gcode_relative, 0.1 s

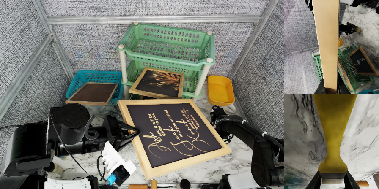R 216 -245 50, -4 32 -95, -100 -8 1, 37. L 80 92 477, 32 -86 -40, -15 37 -92, 14. Camera -127 70 893, 64 0 -77, -1 -100 -1

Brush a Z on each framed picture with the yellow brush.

T1 G91 G1 X1.1 Y9.0 Z4.4 A0.5 B-2.7 C2.0 S0.0
T2 G91 G1 X1.3 Y5.3 Z-13.6 A2.5 B1.6 C0.6 S0.0
